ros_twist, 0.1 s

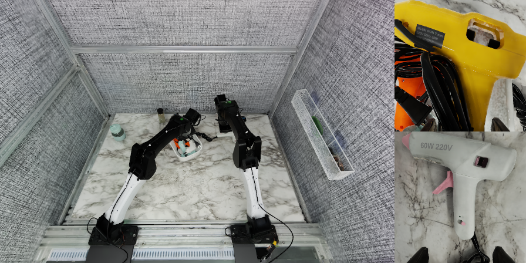R 535 -226 112, 30 -16 -94, -95 -8 -30, 54. L 511 8 84, 49 5 -87, 44 -88 20, 49. Camera -126 -52 881, 63 -1 -77, -1 -100 0

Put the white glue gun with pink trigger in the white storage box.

right_twist: {linear: {x: -0.007, y: 0.002, z: 0.003}, angular: {x: -0.02, y: 0.08, z: 0.00}}
right_gripper: {position: 0.055}
left_twist: {linear: {x: -0.057, y: 0.037, z: 0.108}, angular: {x: 0.00, y: 0.00, z: 0.00}}
left_gripper: {position: 0.050}
